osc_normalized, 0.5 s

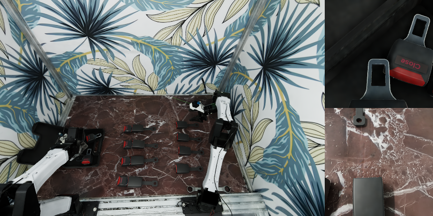R 468 -304 121, 10 80 -60, 99 -5 10, 66. L 283 363 74, 38 40 -83, 75 -66 3, 53. Camera -74 -72 894, 61 -6 -79, -4 -100 4

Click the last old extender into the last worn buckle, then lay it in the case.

[0.000, 0.000, 0.000, 0.000, 0.000, 0.000, -0.43, -0.001, -0.001, -0.104, 0.004, -0.003, 0.004, 0.74]
